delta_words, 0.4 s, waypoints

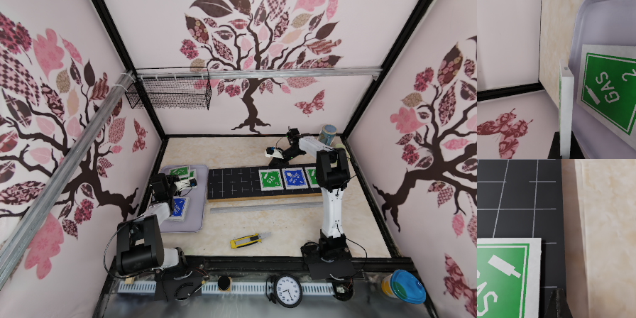R 151 838 604, -70 71 -3, -5 -1 100, 0. L -327 793 506, -4 47 88, 10 88 -47, 5. Camera 902, -2 79 61, 100 3 0

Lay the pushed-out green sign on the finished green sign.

R right 0 tipaway 0 L right 10 down 26 away 6 tipaway 3 cw 4 close 5
